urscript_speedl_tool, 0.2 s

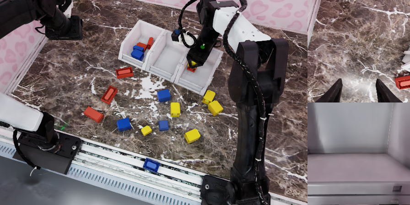R 161 663 501, -12 99 7, 46 -1 89, 56. L -276 563 524, -1 92 40, 100 0 2, 51. Camera 714, 0 90 43, 100 -1 0

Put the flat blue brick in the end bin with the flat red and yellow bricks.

speedl(in_tool([-0.008, -0.003, 0.002, 0.04, -0.02, 0.01]), a=5) # right
rq_move(80) # right
speedl(in_tool([0.000, 0.000, 0.000, 0.00, 0.00, 0.00]), a=5) # left
rq_move(111) # left
